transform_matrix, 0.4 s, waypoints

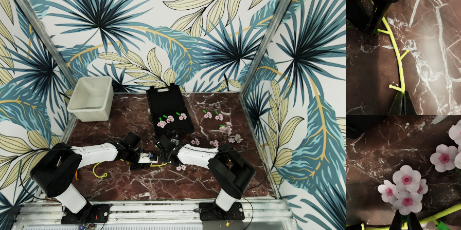R 254 -62 22, 33 18 -93, -21 -94 -26, 9. L 218 43 14, -5 -55 -83, -100 10 0, 4. Camera -99 -74 880, 60 -2 -80, -2 -100 1
right matrix: 0.921 -0.211 0.327 0.254 -0.279 -0.944 0.178 -0.062 0.271 -0.255 -0.928 0.022; gripper: 0.009
left matrix: -0.083 -0.995 -0.054 0.218 -0.827 0.099 -0.554 0.043 0.556 -0.002 -0.831 0.014; gripper: 0.004

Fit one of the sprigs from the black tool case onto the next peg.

right matrix: 0.934 -0.211 0.290 0.247 -0.272 -0.943 0.190 -0.060 0.234 -0.256 -0.938 0.020; gripper: 0.003
left matrix: -0.046 -0.996 -0.080 0.210 -0.861 0.080 -0.502 0.055 0.506 0.046 -0.861 0.000; gripper: 0.000
